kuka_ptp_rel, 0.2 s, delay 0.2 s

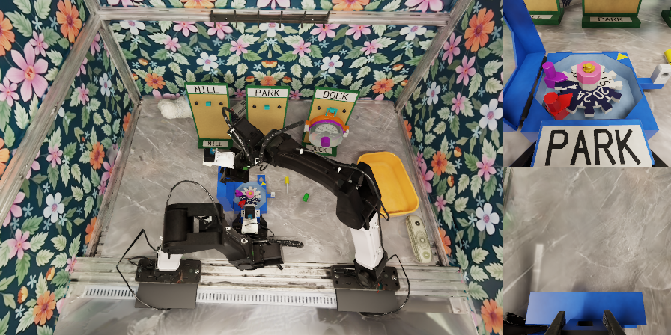R joints 52 117 104 -46 -23 -34, 261 141 177, -3 62 -79, 100 4 0, 30. L joints -84 109 36 -4 -68 -76, 185 56 35, 93 3 -36, 2 -100 -1, 66. Camera -187 37 990, 51 2 -86, 3 -100 0

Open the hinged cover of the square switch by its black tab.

R: PTP_REL {A1 0.45, A2 1.28, A3 1.65, A4 -0.41, A5 0.41, A6 -0.08}
R: GRIP(27.7)
L: GRIP(25.3)
